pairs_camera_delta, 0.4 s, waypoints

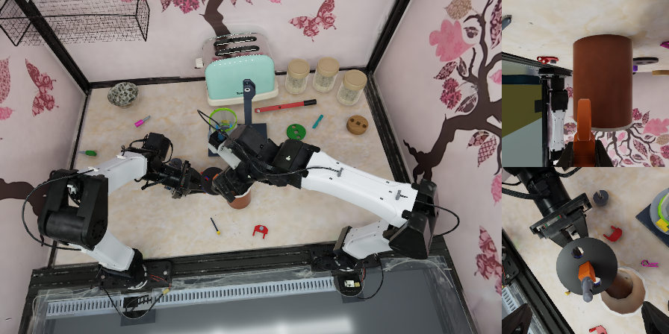R -59 24 753, -56 16 81, 59 -61 53, 95. L -130 61 872, 90 31 30, 16 -88 45, 14. Camera 915, -1 -45 -89

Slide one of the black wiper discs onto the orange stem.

R: position x=+3 y=-5 z=-8 rotation rx=+0.7 ry=-0.7 rz=+0.2 grip=+1 | L: position x=+0 y=+0 z=+0 rotation rx=+0.0 ry=+0.0 rz=-0.1 grip=-14
